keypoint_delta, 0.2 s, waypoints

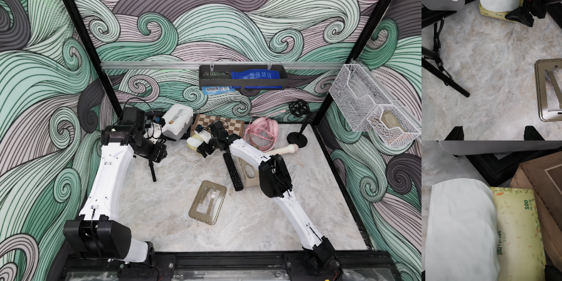R -34 826 683, -52 69 50, 61 -11 79, 93. L -196 607 462, 20 87 44, 91 -1 -40, 52. Camera 878, 0 76 65, 100 0 0

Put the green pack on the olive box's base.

R496499507496493509497489507 L500500500496500502504500498
